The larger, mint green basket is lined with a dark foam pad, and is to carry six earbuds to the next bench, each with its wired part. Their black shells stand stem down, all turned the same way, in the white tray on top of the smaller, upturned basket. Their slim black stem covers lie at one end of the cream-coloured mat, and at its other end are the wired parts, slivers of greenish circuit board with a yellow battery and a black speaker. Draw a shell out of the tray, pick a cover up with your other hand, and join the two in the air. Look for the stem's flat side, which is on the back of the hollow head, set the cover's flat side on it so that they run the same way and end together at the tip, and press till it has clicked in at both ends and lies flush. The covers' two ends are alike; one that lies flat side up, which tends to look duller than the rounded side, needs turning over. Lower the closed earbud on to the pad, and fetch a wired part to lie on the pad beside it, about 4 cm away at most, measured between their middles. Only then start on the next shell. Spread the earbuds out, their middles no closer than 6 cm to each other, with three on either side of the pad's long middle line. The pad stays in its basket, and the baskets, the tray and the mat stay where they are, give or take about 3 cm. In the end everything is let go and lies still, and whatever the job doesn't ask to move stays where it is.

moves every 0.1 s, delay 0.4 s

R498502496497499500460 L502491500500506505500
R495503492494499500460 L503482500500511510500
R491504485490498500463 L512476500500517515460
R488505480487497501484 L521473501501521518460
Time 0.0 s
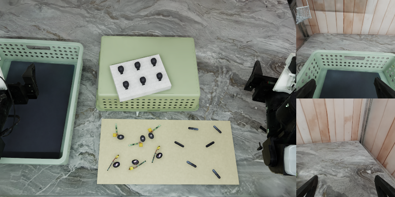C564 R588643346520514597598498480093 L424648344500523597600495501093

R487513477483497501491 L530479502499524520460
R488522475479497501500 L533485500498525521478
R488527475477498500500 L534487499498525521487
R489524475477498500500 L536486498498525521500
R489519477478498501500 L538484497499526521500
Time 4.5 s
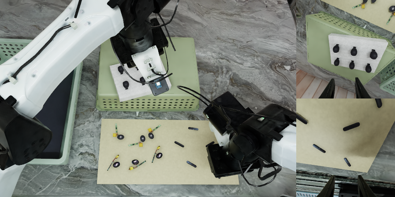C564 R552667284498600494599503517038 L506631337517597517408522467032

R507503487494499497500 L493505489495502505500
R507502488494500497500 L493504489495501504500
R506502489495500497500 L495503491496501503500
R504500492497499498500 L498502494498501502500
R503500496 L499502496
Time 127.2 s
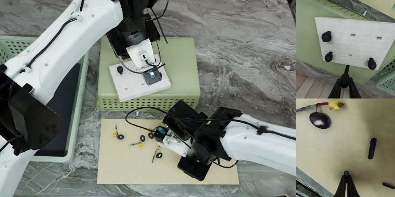C564 R538677288502600498552501585005 L501638345512598517409518462014

R497502501
R496502501
R496502501
R496502501
R496502501
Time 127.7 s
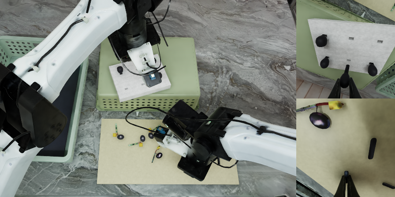C564 R538677288502600498552501585005 L501641345510598514409515461014

R496502501
R496493502499505502500 L500491499502500499490
R496483502498512503500 L500482499504500497490
R497471505497519504500 L501480496503496493490
R499462507496523503500 L502478493502491488490
R503457508496526503500 L506477490501486483490
R506456506494527502500 L511477490502483479490
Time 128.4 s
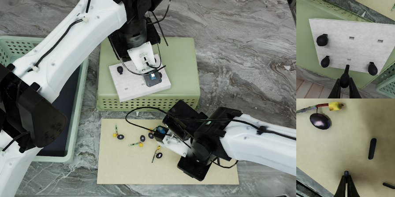C564 R537677288501600497553502584005 L501641345510598514409515461014

R508458503493527501500 L515479492502481476490
R509458502493527501500 L516482494502480475490
R509458502493527501500 L518482496501479474490
R509457503493528501500 L518481497501479474490
R509457505493528502500 L518480496501479473490
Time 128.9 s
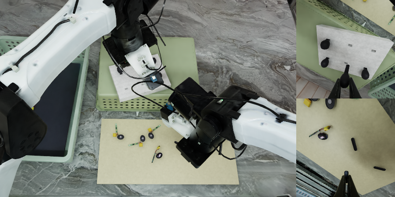C564 R535663292493599493577510563005 L501639339519597513418523448014

R509458506493528502500 L517480496502479473490
R510461509492527502500 L517479496502479473490
R510464511492527501500 L519478497502479473490
R509475511492525501500 L519478497502479473490
R508487508491524501500 L519478496502479473490
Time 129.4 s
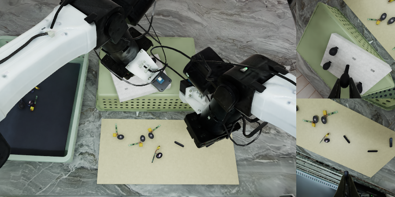C564 R536649297485598489593517532005 L503639335536592517441537428014

R507494504491524501500 L522479490502480473490
R505496503492526501500 L525479486503481473490
R503495504493527502500 L527482482503481472490
R502495505493527503500 L527485481503479472490
R502496506494528503500 L526488483504478472490
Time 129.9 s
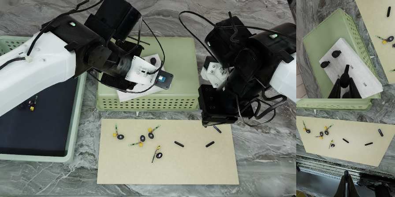C564 R538640303478597488598522502005 L505639331548584525469543415014

R502497507494528503500 L525488485504476472490
R501498507495528503500 L523487488505475472490
R502499506495528503500 L523486489505475471490
R502499505495528503500 L522485490506474470490
R502498505495528503500 L521485490505474469490
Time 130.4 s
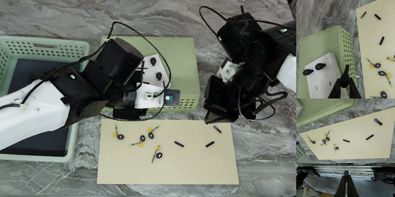C564 R539640305471595487592523468005 L511644319558574533497542409014

R501496504496528503500 L520484490505473468490
R500496502496529503500 L519484491505473468490
R496495498497526503500 L517486492504474470490
R494494497498523503500 L514490493503475471490
R484492491500515502500 L509487498503478475490
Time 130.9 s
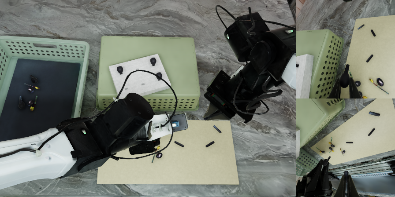C564 R539641307464593489574521437005 L518652307562563546527537411014

R477491487501509501500 L506484502504482478490
R479492487501505500500 L502480506504486482490
R485498492502504500500 L501481506504489485490
R490504495502504499500 L500485504504492488490
R493504497503503499500 L499488502504494490490
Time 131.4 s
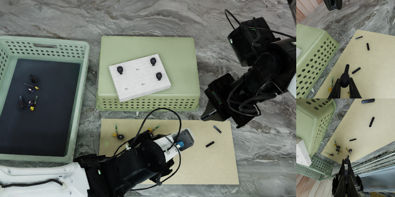C564 R536640306460591494554519418005 L524656300562550560554528421014

R497501500504502499500 L499489502503496492490
R501498504505502499500 L498489502503496493490
R503497504505502499500 L499488502503497493490
R504497502504501498500 L499488502504497493490
R504497501504500498500 L499489502503498494490
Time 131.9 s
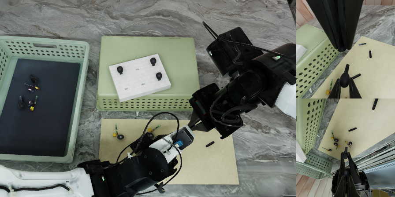C564 R529641301459591493552517416005 L525654300561544566563524426014

R504497501503500498500 L501489502503498495490
R501503501 L502490502502499496490
R498508500 L502492501501500497490
R496511500 L501495500
R495511501 L501497499
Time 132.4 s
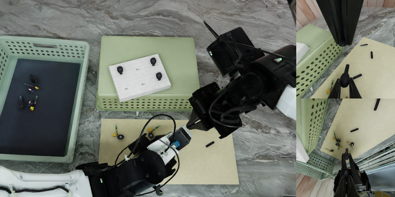C564 R529640302459591496551519416005 L524654301560542568565523428014

R495509502 L500498499
R495509502
R495510502
R495510502
R496508502
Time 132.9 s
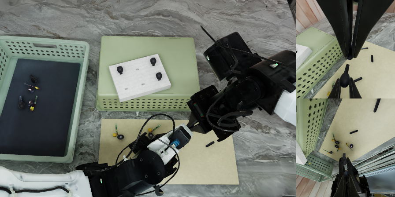C564 R528643301460592497551519416005 L524652301561539569566522429014

R497505503 L500502499
R498504502 L500502499
R498504502 L500502499
R498504501 L500502499
R499505501 L500502500
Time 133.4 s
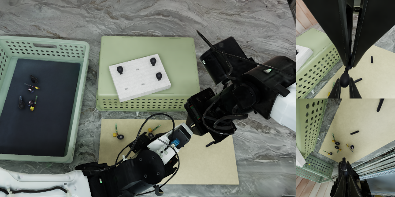C564 R527645301460592498551520416005 L524651301561538569567522429014

R499504501 L500502499
R499503501
hold
hold
hold
hold
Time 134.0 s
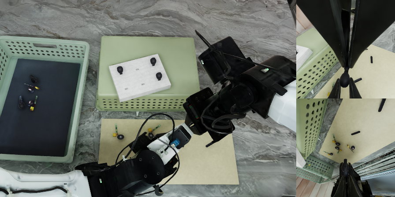C564 R527646302460592497551520416005 L525651301562538569566522428014

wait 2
R501500500 L502497501501500498490
R502500501501500499500 L503494501501500497490
L504493501501500496490
L504492501501500495490
L504492501501500495490
L504492501501500496490
L505490501502500495490
L506488501502501493490
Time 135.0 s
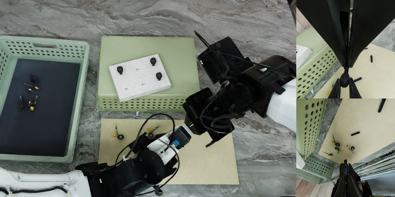C564 R527646302461592497551519416005 L524651301562539569566522428014

L506488501502501494490
L506488501502501494490
L505488501502500494490
L505489501502500494490
L505489501502500494490
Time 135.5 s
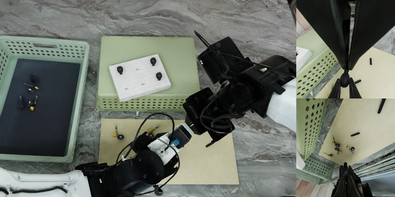C564 R527646302461592497551519416005 L525649301563536569567520428014

L505488501502500494490
L504490501502500495490
L504490501502500495490
L504490501502500495490
L504490501502500495490
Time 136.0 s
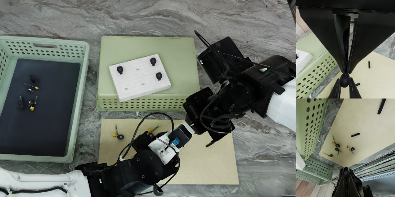C564 R527647302461592498551519416005 L526648301564534569567519428014

L505490501502500495490
L505490501502500496490
L504491502502500496490
L504492502501500497490
L503495502
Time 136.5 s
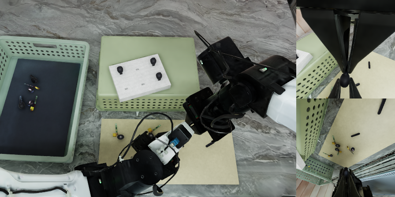C564 R527647302461592498551519416005 L526648301565533569567518428014

L503495502
L502495502
L502495502
L502496502
L502496501
L502496501
L502496501
L502496501
L502496501
L502496501
L502496501
L502496501
L502497501
L502497500
L502497500
L502497500
R499501500500500500514 L502497501
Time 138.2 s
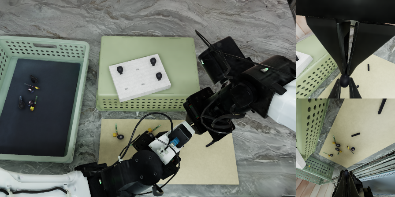C564 R527646303461592498551520416005 L527646301565531569567517428014

R499501500500500500514 L502497500
R499501500500500500509 L501498500
L501499499
L501499498
L501499498
R502495501 L495500493
R506489502 L488501487
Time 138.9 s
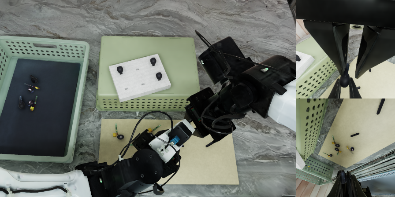C564 R528646302461592498551519416018 L526646302565531570568518429014

R512485504501497500521 L473499486497498500490
R517481506502495499521 L458498487494495501490
R518483508503495499512 L455504491492494504490
R518489506503489497500 L446524498488490512490
R518496504503484495500 L440544502483489520490
R513499503502487495500 L446554502484490523490
R514501505503485494500 L442554503483489524490
R512500504503489495500 L453559500486492524490
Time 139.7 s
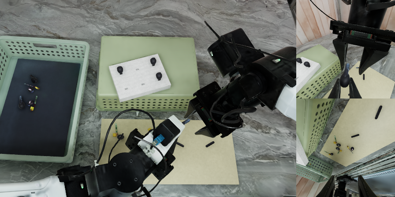C564 R531642304461592497556521420039 L522629298569519570570504429014

R516501507504487494500 L445556501484491525490
R518502508505485493500 L439552501482490524490
R516501507504488494500 L446551499484491523490
R517502507504486493500 L444550497482491522490
R518502508505483493500 L442552497480491523490
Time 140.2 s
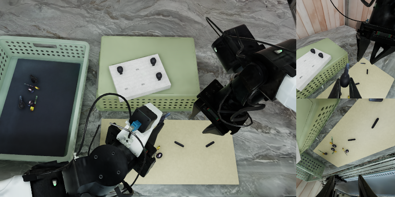C564 R534643304465593493568521430039 L512628300563528572575499434014

R521503509505481492500 L434548499478489522490
R522504509506479491500 L432542499478489521490
R522504509506478491500 L433542495477489520490
R523504509506478490500 L433546493475490521490
R523504509506478490500 L433548491474490521490
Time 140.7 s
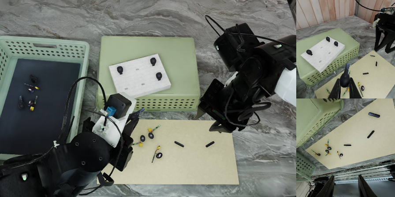C564 R538645305471595492581520444039 L498630303554541574582495443014

R524504509506478490500 L433548489474491521490
R524504509505478490500 L434547487474492519490
R524505509505478490500 L435548484473493518490
R524505509505478490500 L437548483473494518490
R524505509505478490500 L440550481473495517490
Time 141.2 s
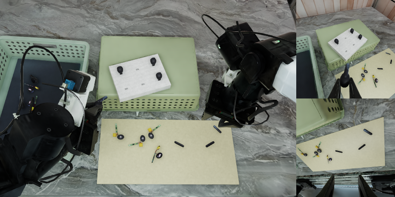C564 R544648307480598492594516469039 L479629309541554574590491457014

R524507509505478490500 L443551479473496516490
R523508508504480491500 L445553477472496514490
R521508506503481491500 L448554476472496513490
R520507506503483492500 L451555475471497511490
R516505504502489493500 L455557474471497510490
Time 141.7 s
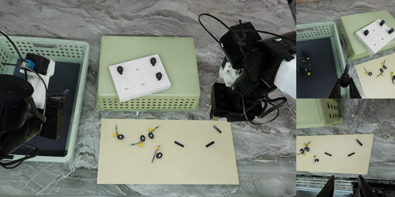C564 R550649310490599495599510496039 L459632314526567570596490473014

R513504503501494495500 L457558473471497508490
R510503502500497496500 L461556472471497507490
R509502501500499496500 L462557470471496506490
R509502500500500496500 L466555469472496505490
R509502500499501496500 L471550469474497504490
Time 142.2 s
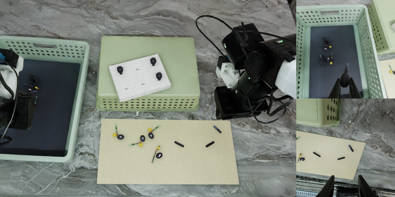C564 R554651312496600499598504517039 L438642318511579560599495488014

R508502500499501497500 L476544470477498503490
R505501500 L487535469480499502490
R503501499 L493534469481500501490
L496534468481499500490
L495537467480498500490
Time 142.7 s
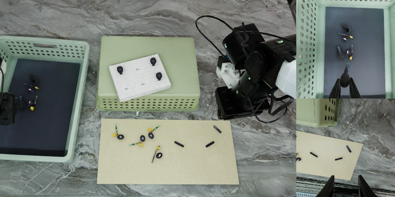C564 R556652312498600499598502519039 L425653319503588548600498498014

L495537466481498501490
L496535465481498501490
L496536463481498501490
L496538460480498501490
L497539459480498500490
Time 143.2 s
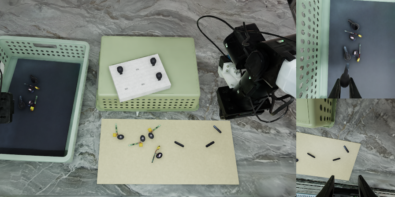C564 R557652312500600499598501518039 L422658321501590544600499500014

L498538457480498500490
L498537455480498500490
L498536454479498500490
L498535454479498500490
L499535454479498500490
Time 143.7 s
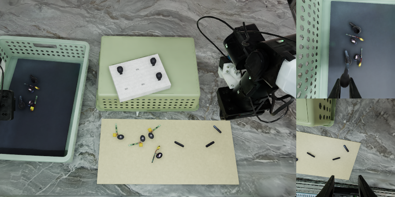C564 R557652312500600498598500518039 L421659323501589545600499500014

L499534454479498500490
L499531457481499500490
L499522464484499500514
L500514472487499500512
L501508480491500500511
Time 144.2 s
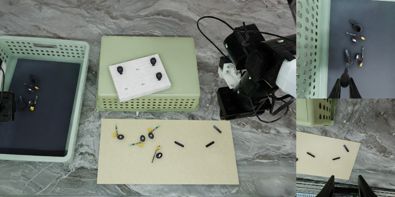C564 R557652312500600498598500518039 L421661322501590543600499500014

L501506485493500500500
L501504489495500500500
L501503493497500500500
L501501497
hold
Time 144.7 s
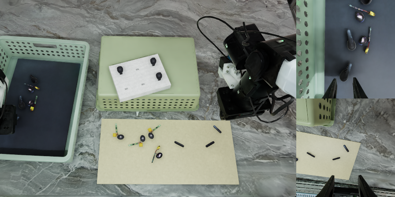C564 R557652312500600498598500518039 L421667313500595532600499502026

hold
hold
hold
hold
hold
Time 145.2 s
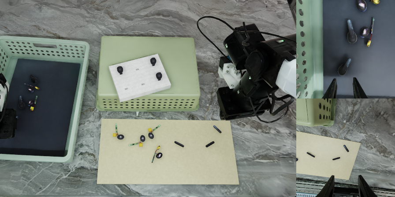C564 R557652312500600498598500518039 L421668311500596528600500502026

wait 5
L501489501500506501500
L501478501499512502500
L510468501499519503508
L519460502500524503508
L531464498498527503500
L538472493496528504500
L540477491495528504500
L539479491495527504500
L538479493496526504500
L539480494496526505500
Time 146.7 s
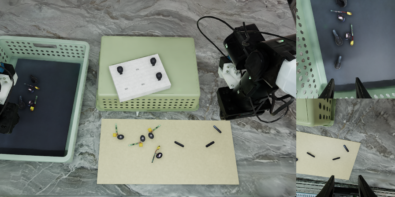C564 R557652312500600498598500518039 L429657312503596528597504475033

L539483494496526505500
L539485494496526505500
L539487494496526505500
L540489494496526506500
L540492495496526506500
